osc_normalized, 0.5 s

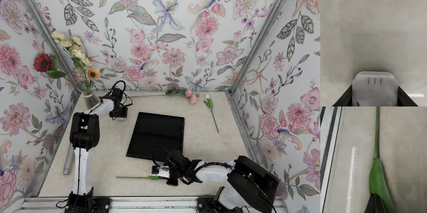R 127 -31 21, -1 66 -75, 100 0 -1, 1. L 519 229 22, 32 2 -95, -1 -100 -2, 60. Camera -104 -22 883, 63 -1 -78, -1 -100 1

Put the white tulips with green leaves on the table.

[0.006, 0.003, 0.004, 0.003, -0.006, 0.000, 1.00, -0.003, 0.003, -0.002, 0.000, 0.000, 0.000, -0.17]
